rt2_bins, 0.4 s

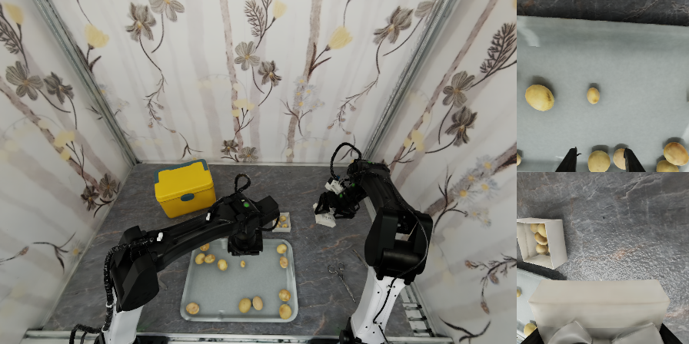R 391 -296 116, 2 43 -90, 0 -90 -43, 72. L 245 -13 111, -1 1 -100, 6 -100 -1, 35. Camera -44 -50 803, 68 0 -73, 1 -100 1

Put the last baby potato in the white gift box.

0 128 128 128 128 128 128 69 125 137 90 130 130 128 159
